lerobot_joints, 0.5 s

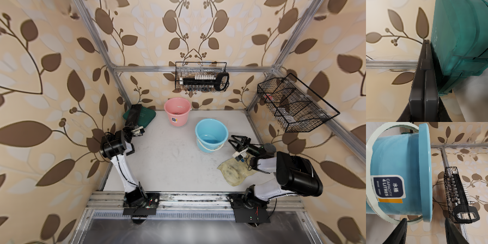R joints -19 93 19 82 -75 -80, 311 -244 177, 56 83 3, 1 -5 100, 47. L joints 26 135 55 78 23 89, 507 488 77, 100 6 -2, -2 -2 -100, 23. Camera -55 64 798, 63 1 -78, 1 -100 0
{"right_j1.pos": -19.4, "right_j2.pos": 92.5, "right_j3.pos": 18.5, "right_j4.pos": 81.8, "right_j5.pos": -74.7, "right_j6.pos": -80.3, "right_grip.pos": 50, "left_j1.pos": 26.3, "left_j2.pos": 135.1, "left_j3.pos": 54.9, "left_j4.pos": 78.0, "left_j5.pos": 22.7, "left_j6.pos": 89.1, "left_grip.pos": 25}

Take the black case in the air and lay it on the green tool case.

{"right_j1.pos": -19.7, "right_j2.pos": 93.2, "right_j3.pos": 17.9, "right_j4.pos": 85.1, "right_j5.pos": -71.4, "right_j6.pos": -79.1, "right_grip.pos": 49, "left_j1.pos": 24.9, "left_j2.pos": 136.4, "left_j3.pos": 55.2, "left_j4.pos": 78.6, "left_j5.pos": 23.1, "left_j6.pos": 90.0, "left_grip.pos": 71}
